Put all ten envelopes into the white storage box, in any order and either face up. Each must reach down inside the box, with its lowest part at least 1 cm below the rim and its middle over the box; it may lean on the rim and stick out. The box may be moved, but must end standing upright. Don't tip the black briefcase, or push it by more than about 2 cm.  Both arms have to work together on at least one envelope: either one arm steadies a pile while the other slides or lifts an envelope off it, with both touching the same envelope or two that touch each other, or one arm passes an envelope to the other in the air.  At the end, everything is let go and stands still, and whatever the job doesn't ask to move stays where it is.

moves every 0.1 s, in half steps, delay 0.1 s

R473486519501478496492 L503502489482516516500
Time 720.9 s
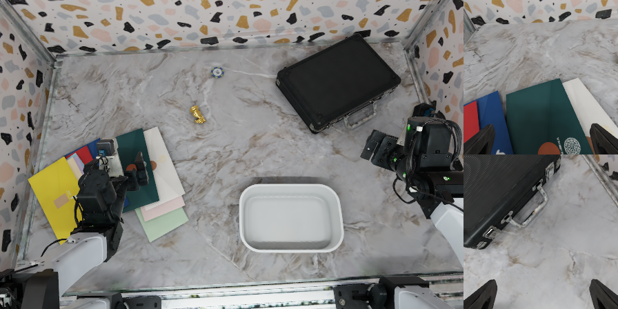C568 R589671328514575565595509469086 L428689329493543590600504506087

R445472537501454491492 L506504479465532534500
R405476558505432488488 L509502470452548547500
R373482570508418485493 L513506462447560551500
R352502570512414484490 L516528445437568547500
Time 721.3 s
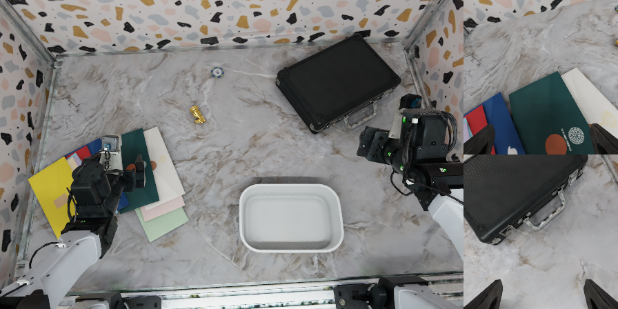C568 R579670334501575567600504493072 L428686328497555584597521489087

R346510570513412483493 L520546431432576543500
R349508565520412483489 L524544423434584536500
R352500562523412486493 L527538420440590528500
R351498554530414488490 L530540417443594518500
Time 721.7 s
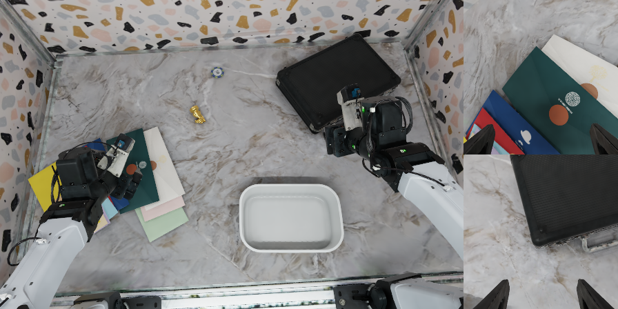C568 R559675341481575564595497531061 L428688323507574566584531455087

R347496547532414490493 L534540409447596511500
R343500534534412489489 L538530408453596498500
R340500526535412491493 L538518408459596490500
R341500515536414493493 L534508428470572486500
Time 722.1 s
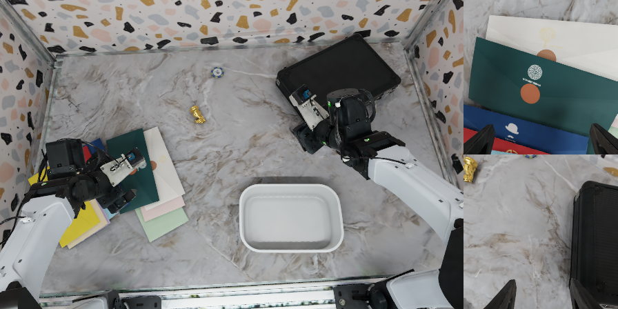C568 R535680347457570557570486570047 L430693314526590536550520416087

R342502506538414494500 L531504446481548487500
R343504494539414498500 L527500460488526489500
R344506485542416499500 L521496472493514490500
R344506472542416501500 L515496482494508489500
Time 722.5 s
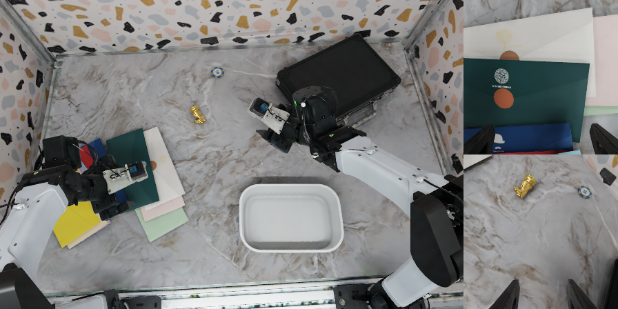C568 R515683347440565547540474588043 L432694310532591526535514407087

R345506463543416503500 L514494485495506491500
R349506454544416505500 L511496488496502493500
R355508446545418509500 L506496494496500495500
R356514431545418511500 L503496497
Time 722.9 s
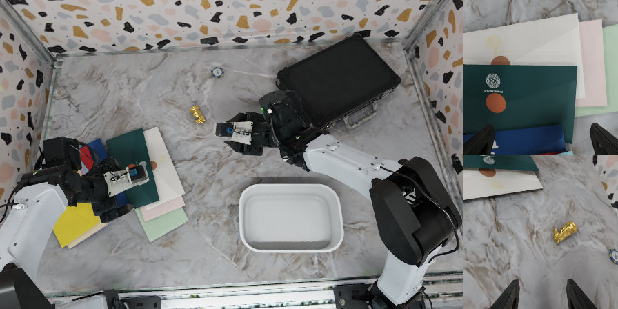C568 R492687341425558530503457590043 L434694308536590524533511406087

R357516420546418513500
R357520409547420514500
R359524402547420516500
R382532408546424519500
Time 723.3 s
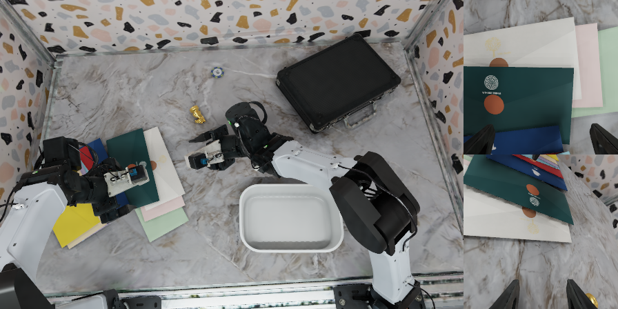C568 R471691330414551510472439574043 L434693308537590523533510406087

R404540415544426519500
R444530444530448516500
R473514469518468511500
R488500483509484508500
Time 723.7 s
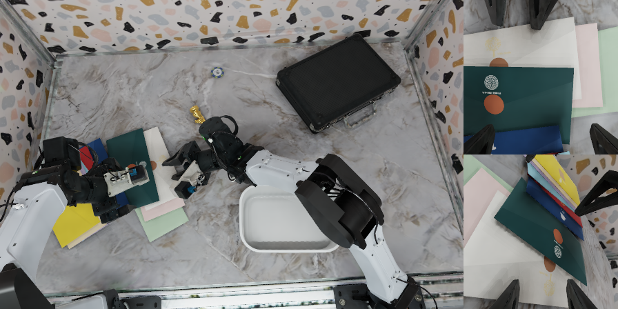C568 R457698319411545491457425550043 L434693308537590523533510406087

R491494490504490507500
R493496492501492504500
R493500492499492503500
R496502493
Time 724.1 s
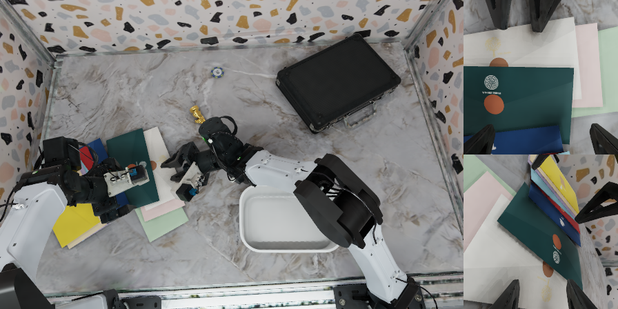C568 R457696319410542489457422545043 L434693308537590523533510406087

R498508492
R502514493
R501512496
R501508497
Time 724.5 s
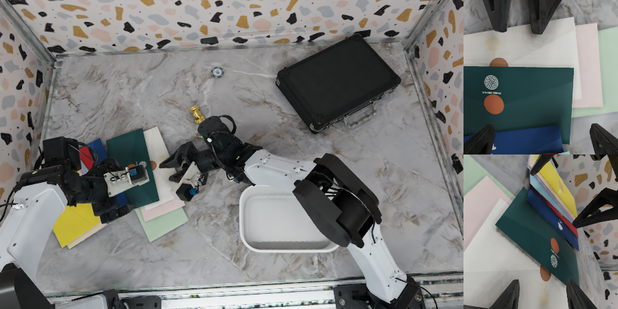C568 R456696318410542487457422545043 L434693308537590523533510406087

R501504497
hold
hold
hold
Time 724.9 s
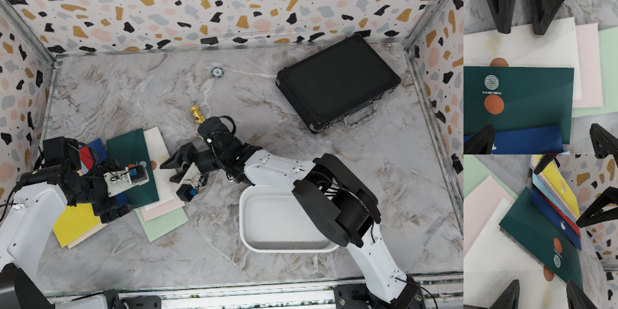C568 R456697318410542487456422545043 L434693308537590523533510406087

L453502490494494514500
L404502476490486528500
L366504463483482539495
L354506450477484545494
L357508441470490545495
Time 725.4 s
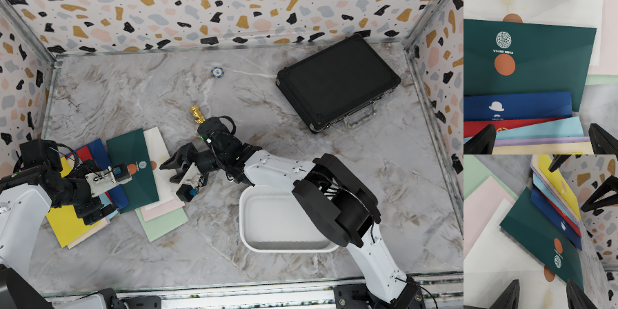C568 R456697318410542486456422545043 L419693306524594524542512410084

L358512436463492543500
L358516430458492541500
L359516426455494537500
L362522424452494534500
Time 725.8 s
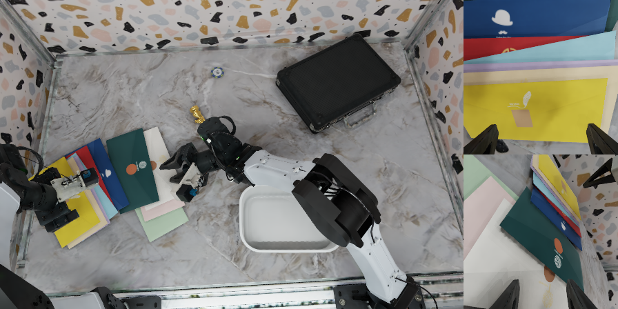C568 R456697318410542486456422545043 L395693299501599513550511414081

L367530425451494530500
L414528441461500521500
L459518458472506511500
L491506478485508505500
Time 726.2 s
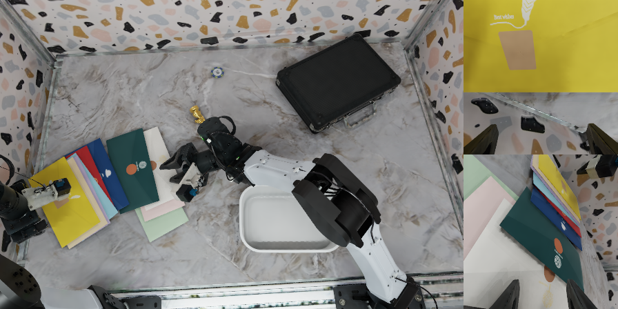C568 R456697318410542486456422545043 L376696290486599493556502417081

L500502487490508501500
L503504491492508501500
L504504492492508501500
L504504492493506498500
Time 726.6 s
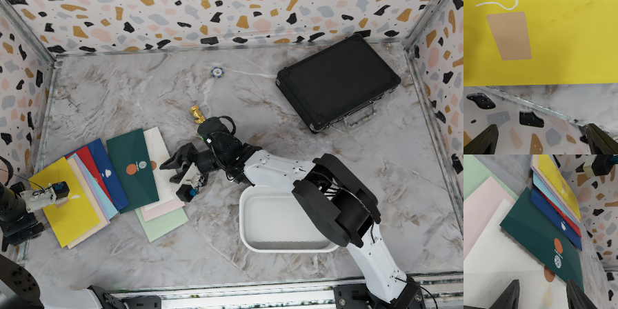C568 R456697318410542486456422545043 L375696289485598492554501416081

L506504494495504497500
L507504496
L506504498
L504504499
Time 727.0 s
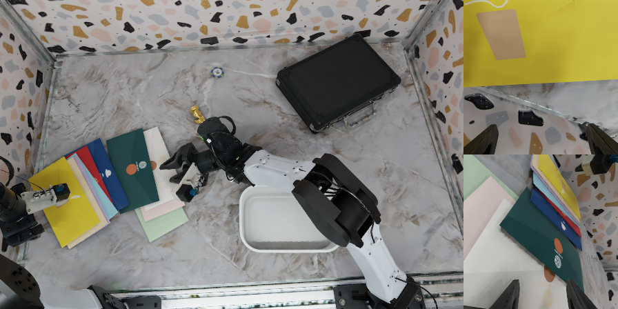C568 R456697318410542486456422545043 L375696289485598490553500415081

hold
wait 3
R504496505503496501500 L508518499500496500500
R508492506504492501500 L516536499
R511488509504488501500 L520548498500494500500
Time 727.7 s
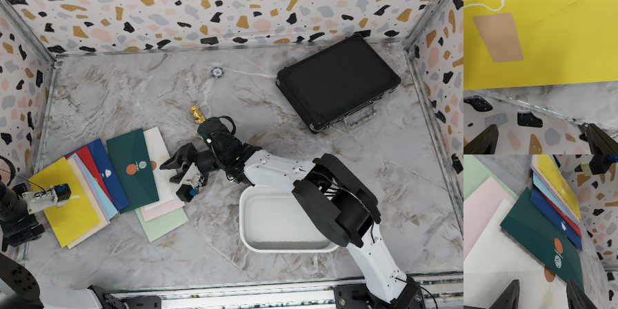C568 R456698317411543486456423545043 L376697288485598489552498415081

R513480513507484502500 L516550499500492500500
R513476515508480504500 L504538505503490503500
R518480517508480504500 L498530507506492504500
R521488514505480503500 L496526506506494504500
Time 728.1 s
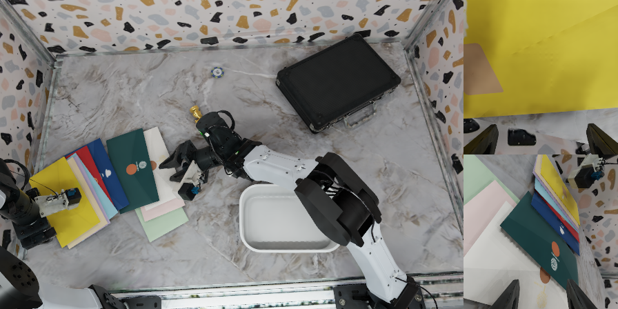C568 R457695318412543482453421540043 L379704287487598487553496415081

R520496510503480501500 L497526503503494503500
R516504503500484500500 L504524505
R513510500500488500500 L513522506501498502500
R512512498497492499500 L530516514500502500500
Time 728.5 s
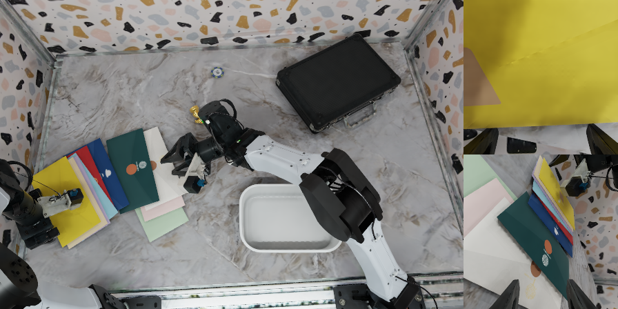C568 R458692320412543477452419534043 L379707288486598488554497416080

R509510501 L548516518501504497500
R508508504 L565516525501508496500
R506508506 L576516526502508493500
R504506507 L583516524501510491500
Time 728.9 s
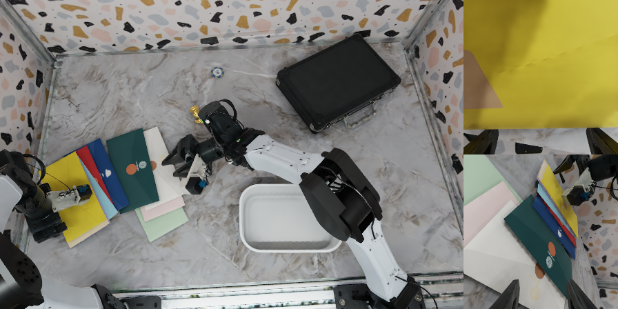C568 R459693319413543475450420534043 L383707292482598488550499413080

R504504505 L587514522501508489500
L590516519503508489500
L592516519502506487500
L592516517502504487500
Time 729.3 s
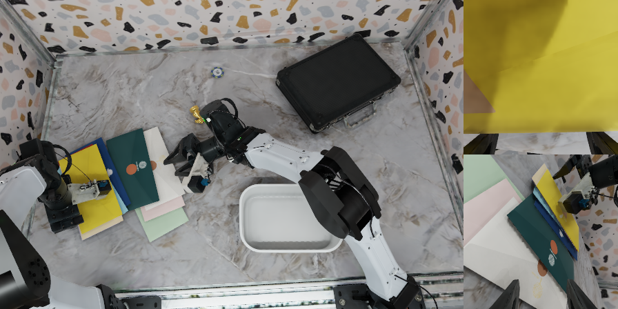C568 R460693320413543474450420534043 L394707298478597489540499409080

L593516516501504485500
L593516514501504485500
L591516515501502485500
L589516516502502487500
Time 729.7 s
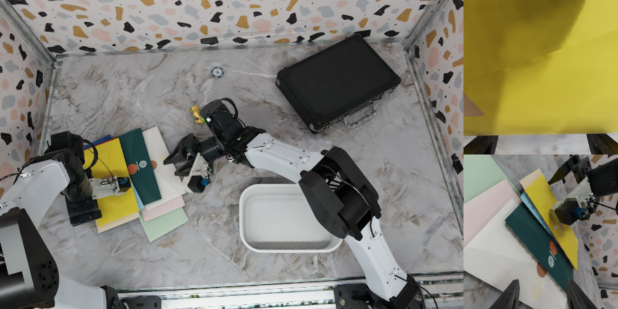C568 R460693320413543474450420534043 L406707302478597491533499406080

L587516516500502487500
L569508513500500487500
L550502511503496489500
L531480505503494489500
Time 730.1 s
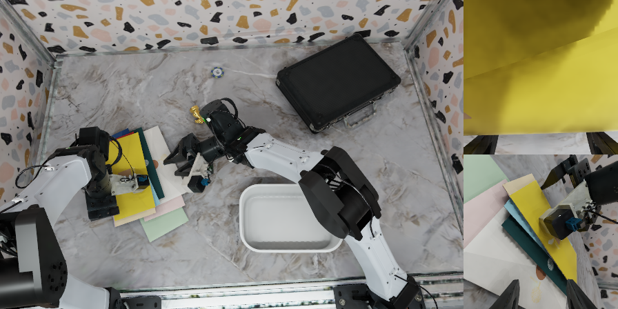C568 R460693320413543474450420534043 L415707305478597493529499404080

L520456502501494491500
L516434503503494491500
L513420502506492492500
L527434498516484484500
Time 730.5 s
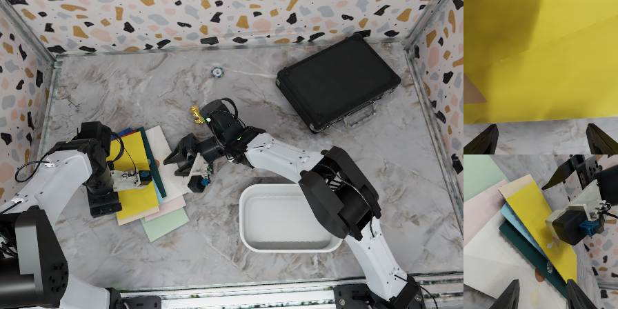C568 R460693320413543474450420534043 L417702306482598492530498405080

L540454493526476477500
L550472492530470469505
L555482495533468466505
L557480507538468462500
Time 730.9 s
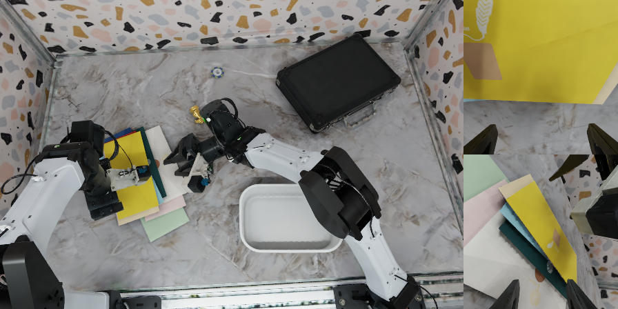C568 R460693320413543474450420534043 L422696304491600500538503408083

L557478515542468459500
L557474520540470460500
L550476524536474461500
L543478524533478464500
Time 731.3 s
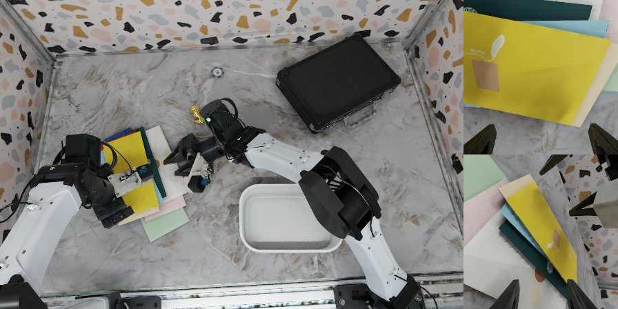C568 R460693320413543474450420534043 L429694303506599514550509414085

L532482521525484473500
L526482521522486478500
L523482520522486478500
L524486517522486478500
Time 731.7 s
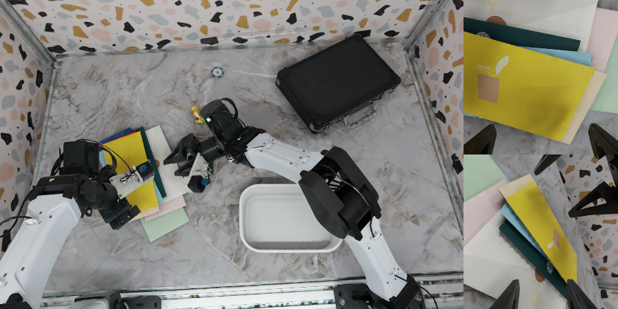C568 R460693320413543474450420534043 L434693303516596522557509418085

L524484515522486478500
L523482520522488478500
L519482519521490481500
L512482519519492486500
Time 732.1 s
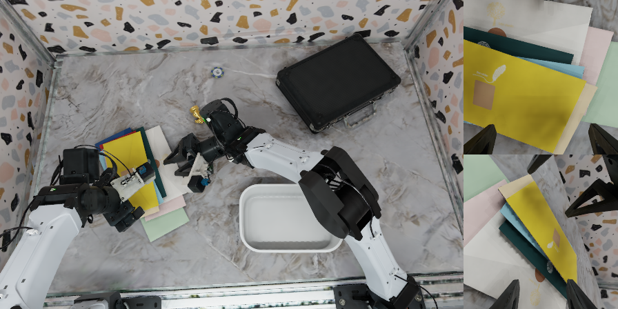C568 R460693320413543474450420534043 L437694303522594527561508421085

L508484518516492491500
L504484518515494493500
L503486516513494494500
L504486513511496494500
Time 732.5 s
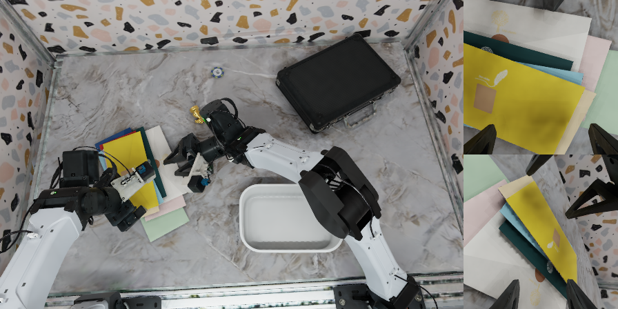C568 R460693320413543474450420534043 L438693303524592530563509422085

L502486512511496494500
L501492508507498496500
L499496504
hold
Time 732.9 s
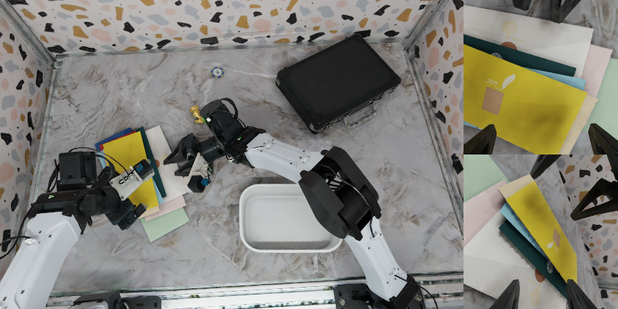C568 R460693320413543474450420534043 L438691305526590535564511424085

hold
hold
hold
R489504480498512501500 L487508494499514503500
R480510462496522499500 L477514488499530503500
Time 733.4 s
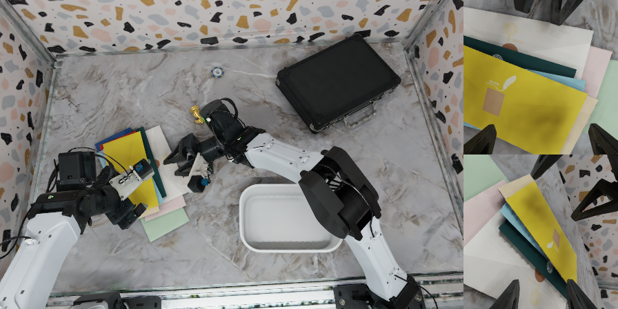C568 R459693321413542475451420534043 L438691305527590535564511424085

R475514449491532499500 L469520483499544503500
R460490441494536502500 L472522478498556501500
R464462467500528506500 L476518478500562500500
R479468488502520506500 L479512481502564499500
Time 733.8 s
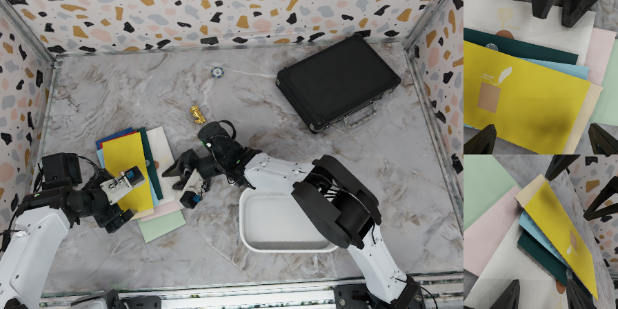C568 R457700312412544483453424544043 L432695303531590530553510416085

R492470509504512505500 L491526486502550499500
R502470514504510505500 L504544486500536500500
R505472509504506505500 L511540488499524498500
R504472507504504505500 L510532491499514498500
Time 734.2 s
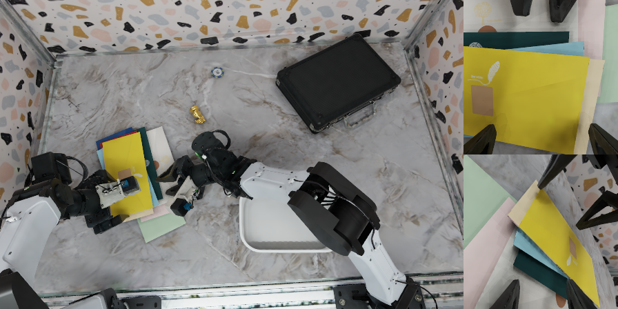C568 R454699310411544487455424547043 L429699302536590525535512407085

R504472505 L507522496499510498500
R502476506 L505518496499508498500
R501486502 L504520494496506499500
L503518495493506498500
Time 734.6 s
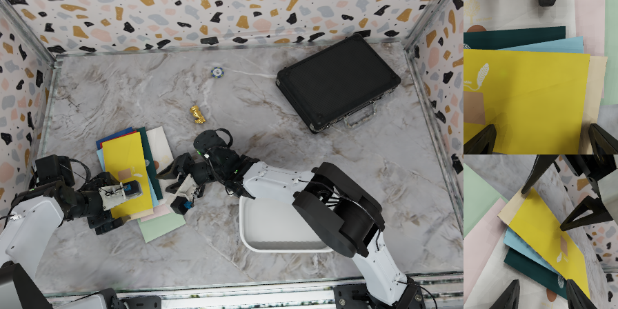C568 R454696311410542489458422546043 L429701303536590525532513406085

R501508497 L501518502491506499500
R501508497 L498516507491504499500
R501506497 L497522499482504497500
R501506497 L498534486472504497500
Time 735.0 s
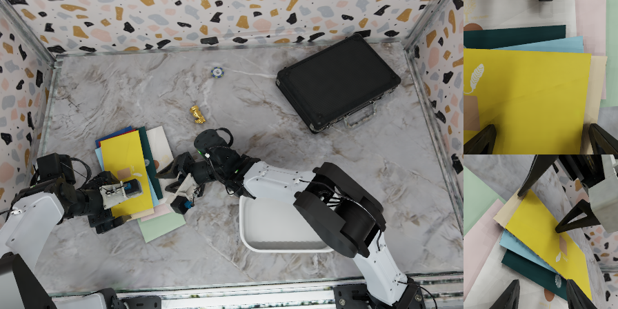C568 R454695311410542490458422546043 L429702303538590522532510406085

R501506497 L498540475468502498500
R501506497 L499546465466502500500
R501506497 L499548458472502503500
R499504498 L499550456472504505500
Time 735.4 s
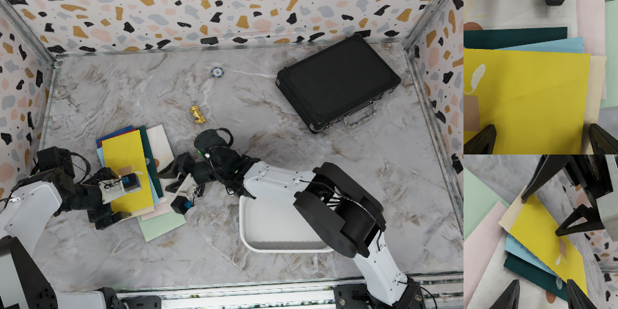C568 R454695311410542490458422546043 L429702305541589518532505405085

R499504498 L497550453470502505491
R499504498 L497552451468502506491
R499504498 L498548448463502503489
L499544446456502501493
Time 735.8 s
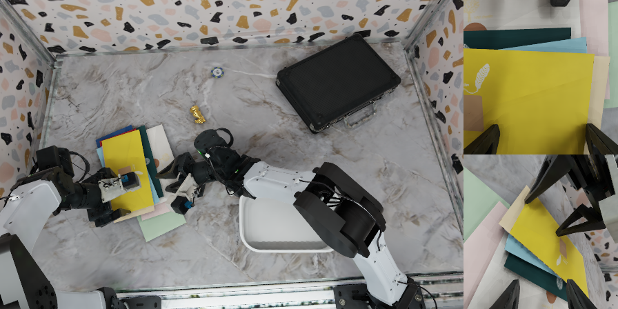C568 R455695311410542490458422546043 L429702305542589519532505405077

L496538455449502499494
L493536464445504499500
L490534470442504497493
L489534472442504497494
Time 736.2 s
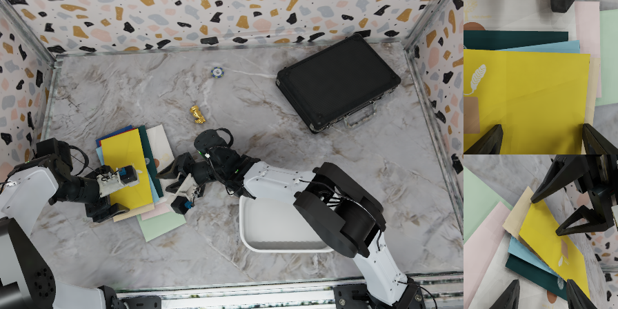C568 R455696311410542489458422546043 L429701306546588508532491406071

L488536476445506499495
L486536483447506498500
L487540485449506499493
L486546490452508501494
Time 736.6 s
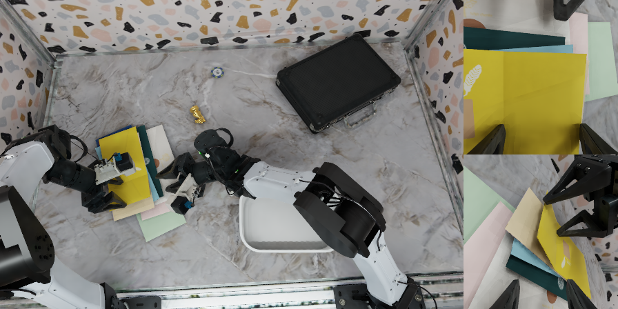C568 R455696311410542489458422546043 L428699307553584490531470409066

L486548494452508501495
L485550499454508500500
L487554494465510503500
L489558491477510507500
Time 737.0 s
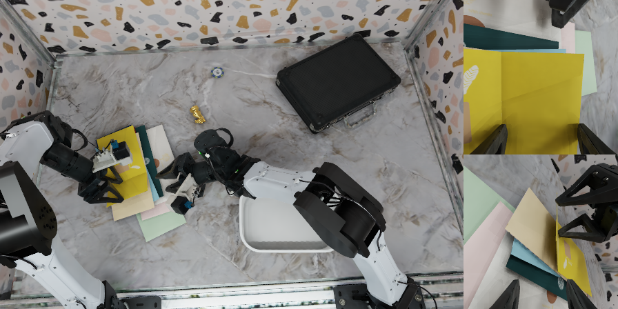C568 R455696311410542489458422546043 L428698309559576473527450418063

L488562489487510511500
L488562489487510511500
L488562489487510511500
L488562489489510510500
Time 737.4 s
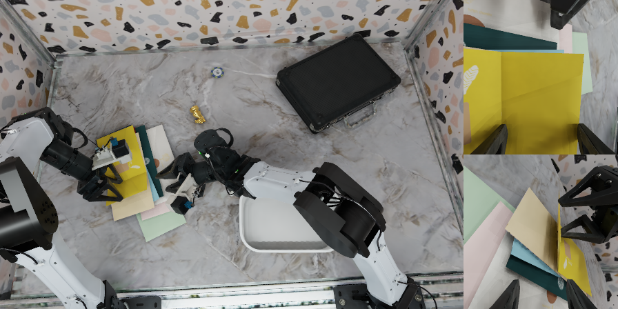C568 R455696311410542489458422546043 L428697309559576472527449419063

L488564489489510512500
L488564489489510512500
R486500502504498501500 L488564489489510512500
R473498502511496501500 L488564489489510512500
R461498504515494501500 L488564489489510512500
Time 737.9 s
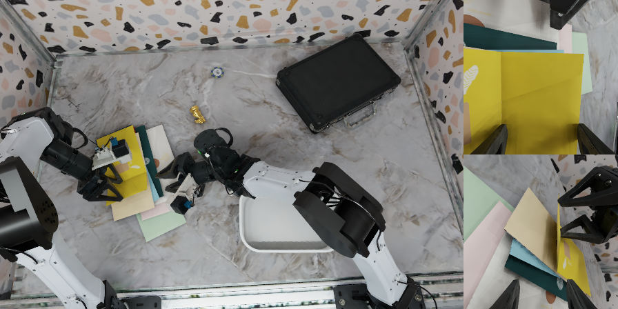C568 R454695312410542490458421545043 L428697309559575472527449419063

R459502505516492499500 L488564489489510512500
R452508494512494498500 L488564489489510512500
R450514489507498496500 L488564489489510512500
R450514487 L488564489489510512500
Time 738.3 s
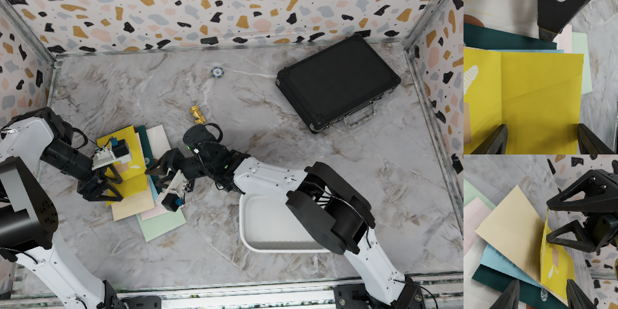C568 R447694313409541489458417538043 L428697309559575472527449419063

R448510487 L488564489489510512500
R460500494 L488564489489510512500
R474496498 L488564489489510512500
R489500499497504497460 L488564489489510512500
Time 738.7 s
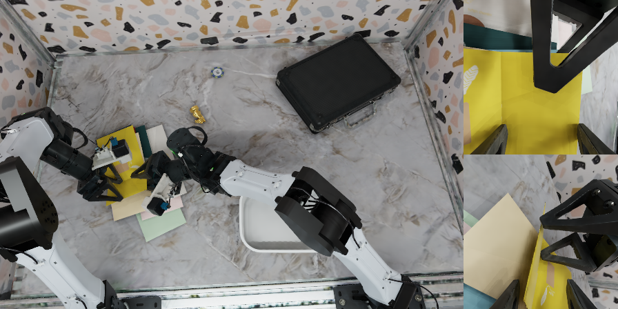C568 R439693311410541489457417535043 L428697309559575472527449419063

R494506500497504497460 L488564489489510512500
R492498501500504500480 L490564489489510512500
R489482504506502504500 L489564487489512510500
R489484504506502504500 L489564487489512510500
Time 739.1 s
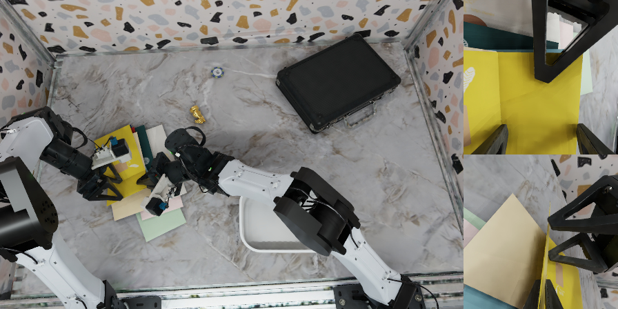C568 R440696311411544488455420539003 L428697309559576473528449419062

R489484504506502504500 L491564486489512510500
R490482501504502505499 L491564486489512510500
R492482501 L491566486489512510500
R492474501 L495514491505508509511
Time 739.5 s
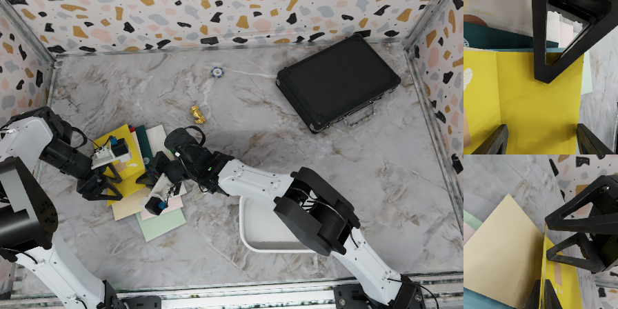C568 R439695311411544489455419538002 L427697309559576473528449419062

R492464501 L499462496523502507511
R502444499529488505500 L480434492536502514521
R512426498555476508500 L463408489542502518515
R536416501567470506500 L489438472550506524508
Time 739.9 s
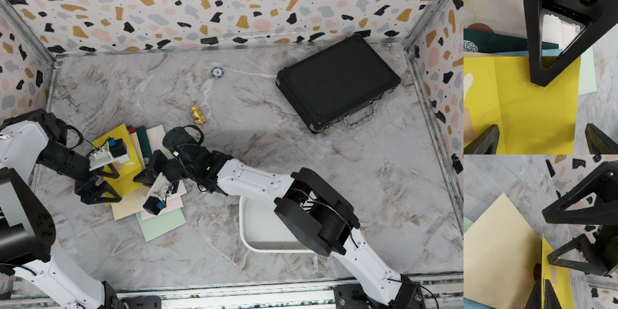C568 R439693312410543489456415528001 L425690310554583487532465412086

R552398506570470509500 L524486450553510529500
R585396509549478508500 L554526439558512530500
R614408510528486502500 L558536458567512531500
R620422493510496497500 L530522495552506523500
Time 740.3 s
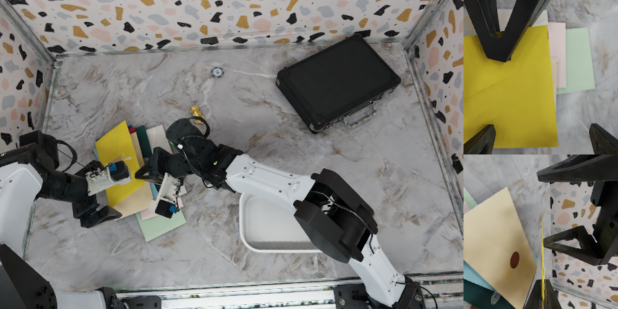C568 R447681312411545491455411500001 L432689298543589512531497405086

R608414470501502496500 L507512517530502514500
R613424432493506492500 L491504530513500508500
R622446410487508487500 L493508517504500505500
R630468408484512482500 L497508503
